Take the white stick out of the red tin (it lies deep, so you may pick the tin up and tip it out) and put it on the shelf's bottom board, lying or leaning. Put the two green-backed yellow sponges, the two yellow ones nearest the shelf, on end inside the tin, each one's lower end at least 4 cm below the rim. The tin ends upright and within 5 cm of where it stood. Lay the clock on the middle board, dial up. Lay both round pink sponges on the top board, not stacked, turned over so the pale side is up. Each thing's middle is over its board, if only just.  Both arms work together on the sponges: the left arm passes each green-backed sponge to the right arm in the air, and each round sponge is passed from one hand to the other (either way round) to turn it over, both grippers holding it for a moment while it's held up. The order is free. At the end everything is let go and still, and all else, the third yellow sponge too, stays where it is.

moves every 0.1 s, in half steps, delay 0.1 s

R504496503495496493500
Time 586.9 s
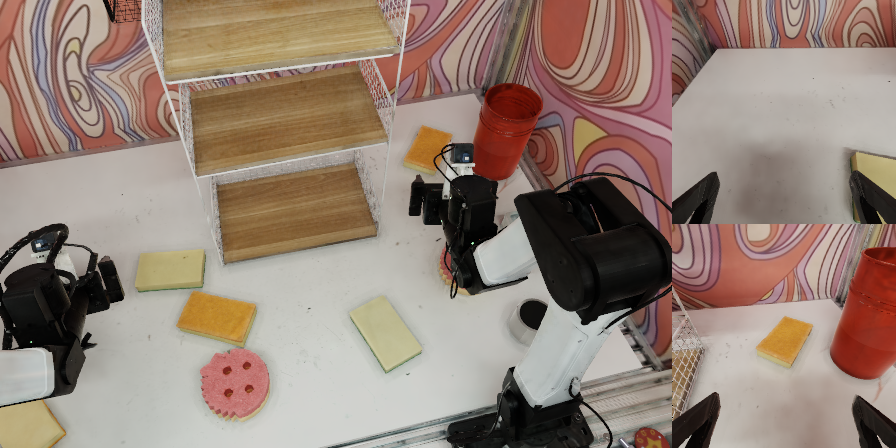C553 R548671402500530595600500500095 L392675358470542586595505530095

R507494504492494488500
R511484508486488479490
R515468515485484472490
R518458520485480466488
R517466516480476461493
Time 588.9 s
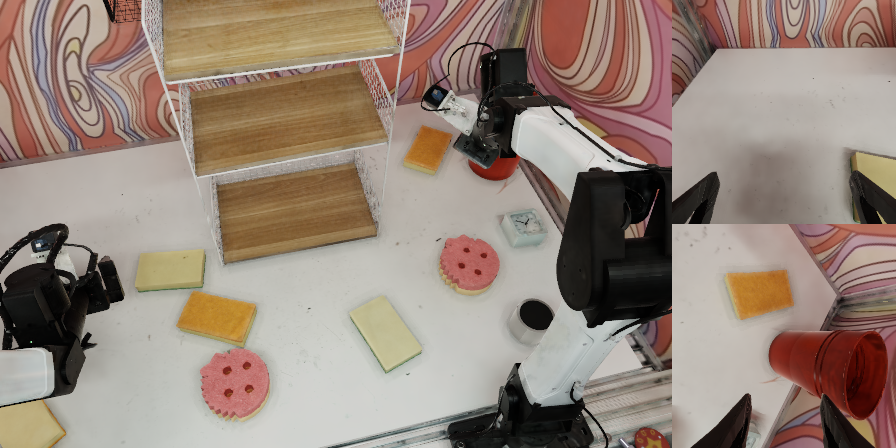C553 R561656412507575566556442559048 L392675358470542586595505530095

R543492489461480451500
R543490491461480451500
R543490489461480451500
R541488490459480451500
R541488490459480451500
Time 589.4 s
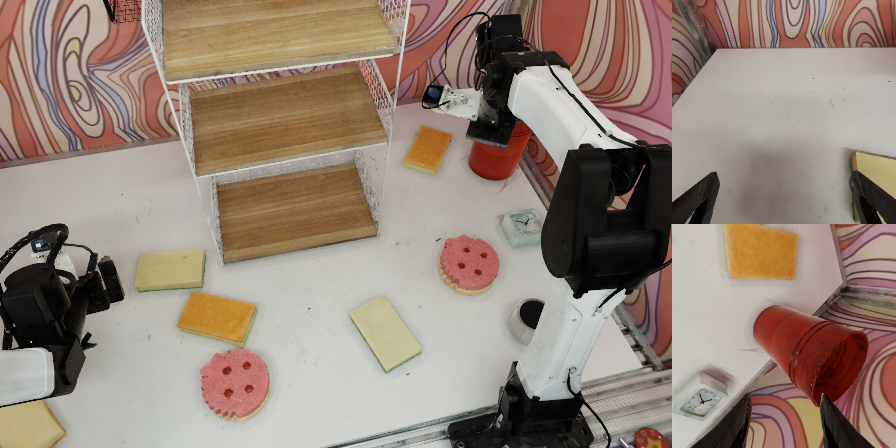C553 R568651415523582553529442576048 L392675358470542586595505530095

R540492492459480451500
R543496491459480453500
R542498495459480453500
R542498497459478453500
R541496498459478451500
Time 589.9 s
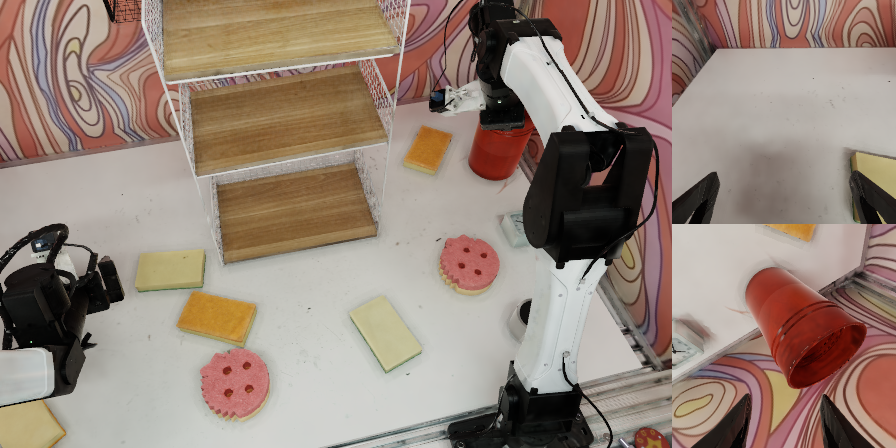C553 R574648418539582541506453588048 L392675358470542586595505530095

R539494498457478450500
R539494498457478450500
R537492498457476450500
R527496489465482462500
R524496491467484464500
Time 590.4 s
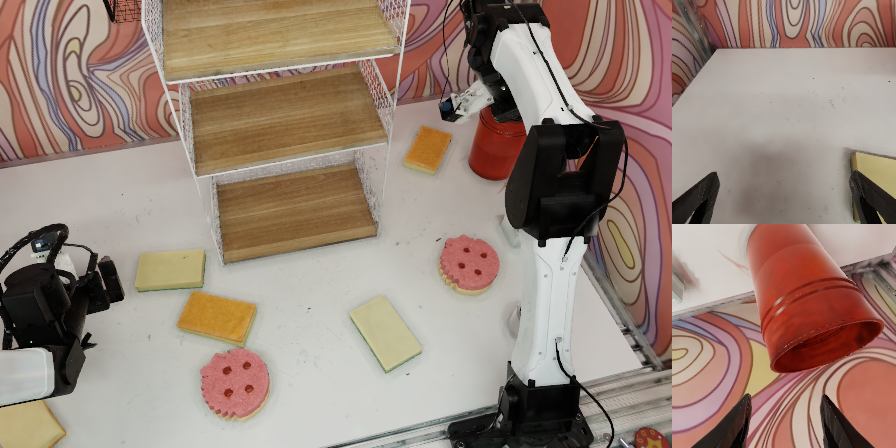C553 R580647422554577534486469594048 L392675358470542586595505530095

R522494494470484467500
R521494498472486468500
R516498493475488474500
R515498495477490475500
R515496497477488475500
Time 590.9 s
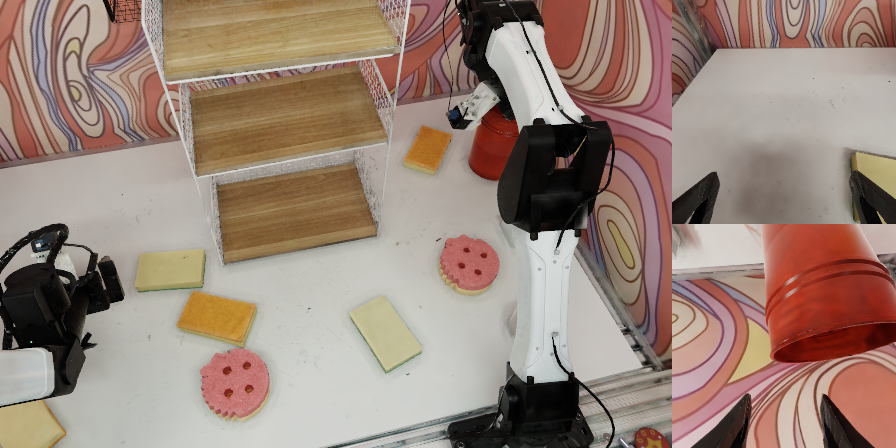C553 R584646423564571529474485595048 L392675358470542586595505530095

R515496499479490475500
R513498497478490477500
R513498495480492479500
R509498494481494482500
R506498493484496487500
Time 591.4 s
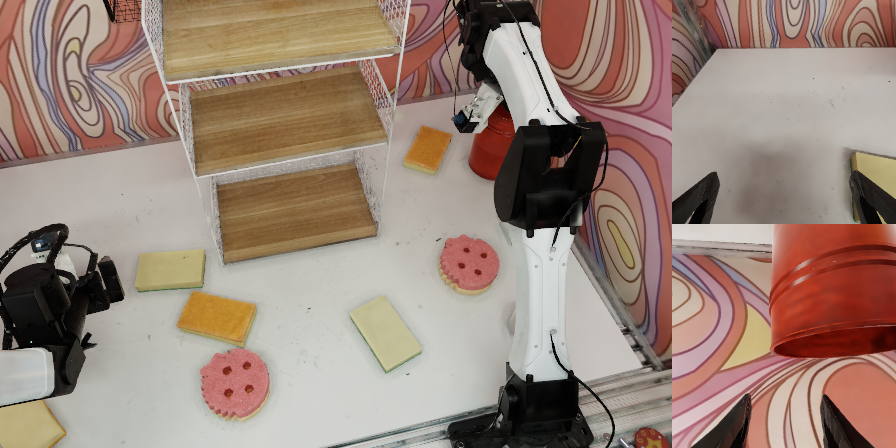C553 R586645425569567528468494594048 L392675358470543586595505530095

R504500491488498489500
R502504488488498491500
R502504488489498492500
R502504488488498491500
R502504488489498494500
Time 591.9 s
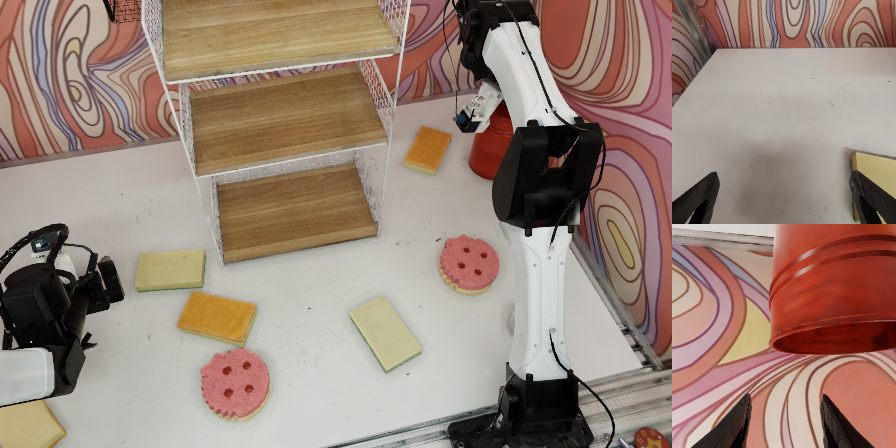C553 R587645425570566528466496594048 L392675358470543586595505530095

R500504492493500494500
R501504496
hold
R500504500
hold
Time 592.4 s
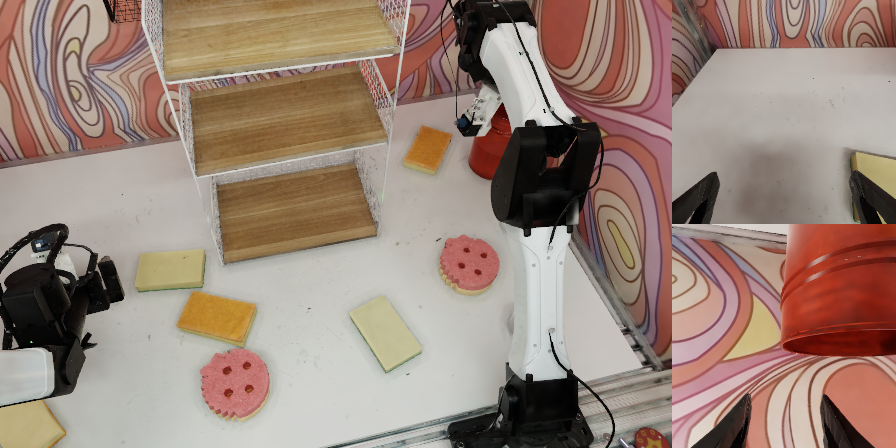C553 R587645424572565526466501594048 L392675358470543586595505530095

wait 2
R504516501
R508528502
R512538502
R516526510510500502500
R518510514516500503500
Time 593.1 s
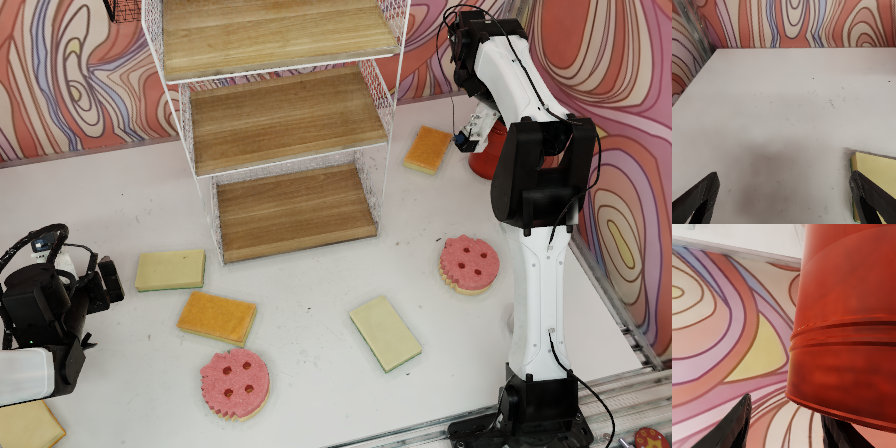C553 R587655423573565521466508594048 L392675358470543586595505530095

R515496515518498504500
R514494509511498504500
R511498506507498506500
R508498502503498507500
R504496499503498507500
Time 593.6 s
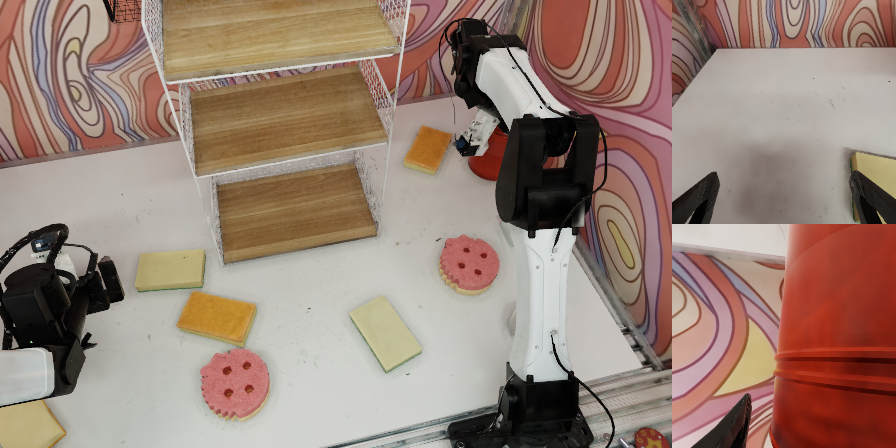C553 R589657425574563525466502594048 L392675358470543586595505530095

R503496496501498506460
R503496495501498506460
R504494493499498506473
R504496491497498505487
R504496493497498505488
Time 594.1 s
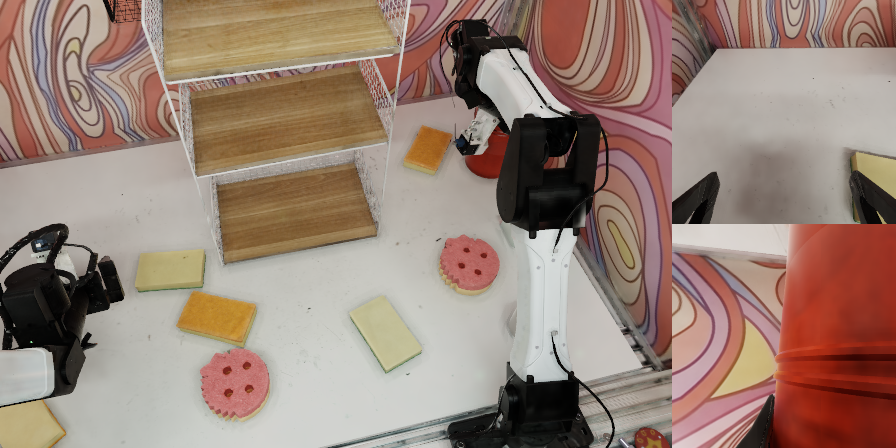C553 R589658426573563526466500594013 L392675358470543586595505530095

R504496493497498505488
R501484494
R499470494
R496446489500500502490
R495424487504500503490
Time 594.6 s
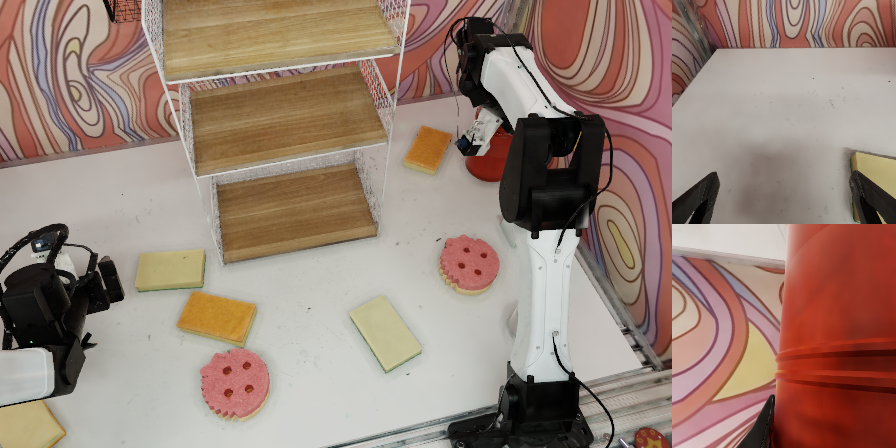C553 R589657424571566525465503594013 L392675358470543586595505530095

R488408469508500510490
R480400451513500517490
R473406433515498524490
R469412422517500526490
R466428421519500526490
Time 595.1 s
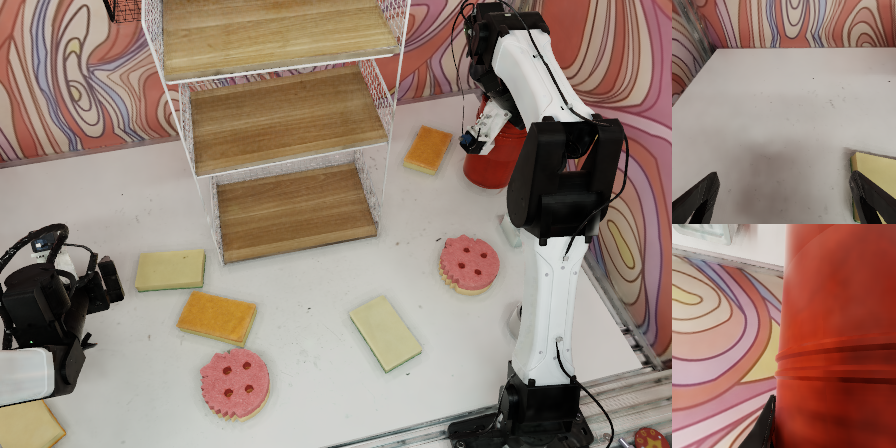C553 R586648414563575522461506592012 L392675358470543586595505530095

R473450455518502520490
R472462457518502522490
R470466457519502525490
R465464442519502528490
R470454459522502523490
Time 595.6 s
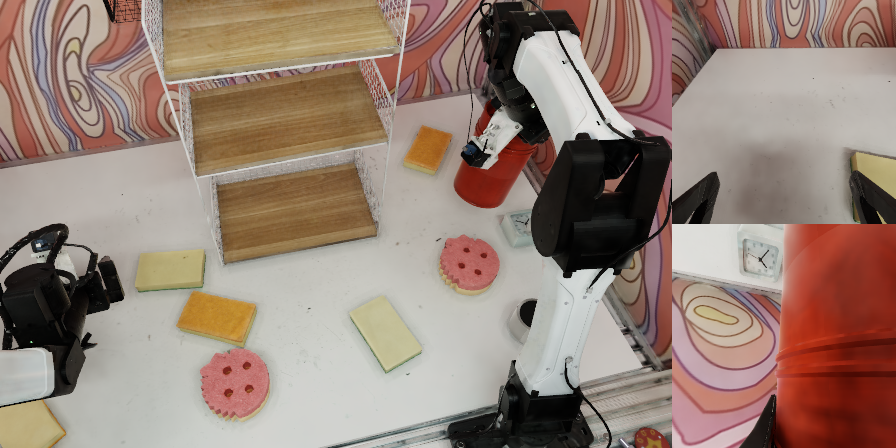C553 R582644398550584520459502591011 L392675358470543586595505530095

R470450459524502523491
R467460452521502527491
R464466439516502530491
R468464458517502524491
R468462457517502526491
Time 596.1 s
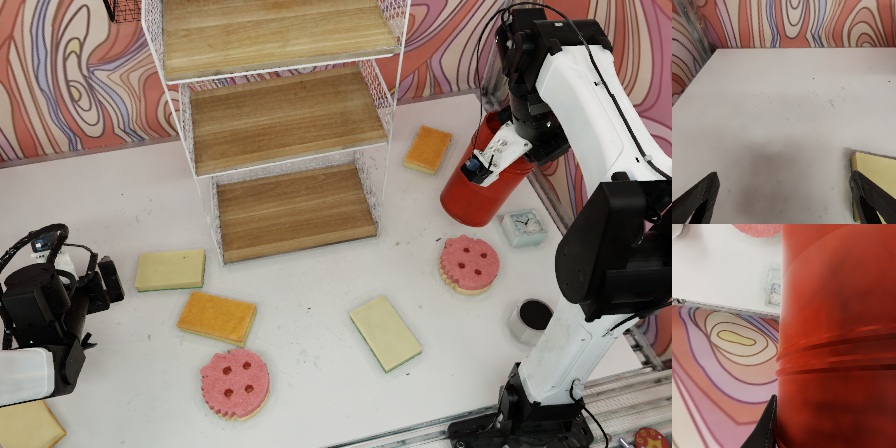C553 R577641385537590523458495591010 L392675358470543586595505530095

R465468452517502528492
R462470439514502532492
R469468455515504526492
R464468456515504528492
R458476454512504531492
